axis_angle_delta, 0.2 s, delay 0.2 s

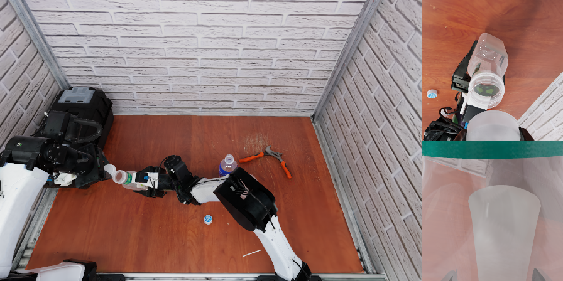R 319 202 96, 13 95 -27, 93 -3 36, 60. L 258 244 277, 36 -25 -90, 90 33 27, 40. Camera -113 -48 891, 62 -1 -78, 0 -100 2

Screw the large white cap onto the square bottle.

right position: 0.0 0.0 0.6; rotation: 0.66 -0.74 -0.11 0.9; gripper: 5.3
left position: 0.0 0.0 0.0; rotation: -0.13 -0.98 0.16 0.1; gripper: 3.3
